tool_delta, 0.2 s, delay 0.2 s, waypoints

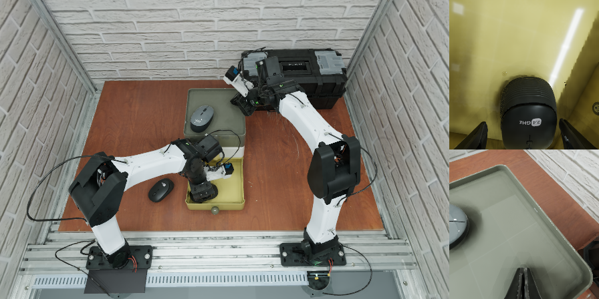R 23 686 597, -63 65 42, 54 -3 84, 0. L -85 861 356, 14 99 -2, 29 -6 -95, 73. Camera 908, -1 86 51, 100 2 0

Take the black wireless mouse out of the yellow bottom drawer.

R492491508505497502500 L494505513497496499479
